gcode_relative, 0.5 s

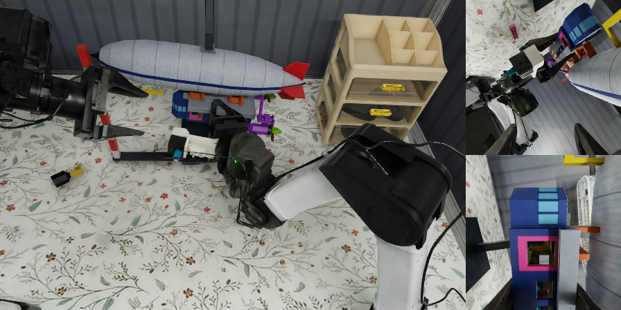R 406 -8 178, 96 26 4, 0 -14 99, 48. L 301 123 282, 22 -85 -47, 84 -8 53, 58. Camera -122 2 696, 63 -6 -78, -4 -100 5

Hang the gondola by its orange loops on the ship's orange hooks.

T1 G91 G1 X-0.5 Y8.6 Z0.6 A0.0 B0.0 C0.0 S36.7
T2 G91 G1 X0.0 Y0.0 Z0.0 A0.0 B0.0 C0.0 S58.2
